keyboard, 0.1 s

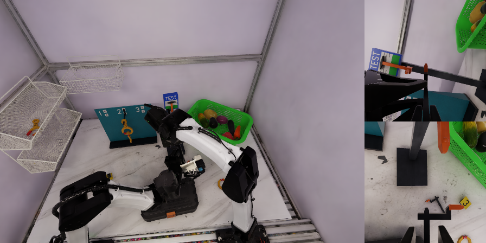R -31 591 469, 9 85 52, 95 -23 21, 24. L -22 604 424, 12 -6 99, 23 97 3, 5. Camera 822, -1 72 70, 100 1 0

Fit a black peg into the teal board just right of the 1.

R> a1 r12 s9 L> x5
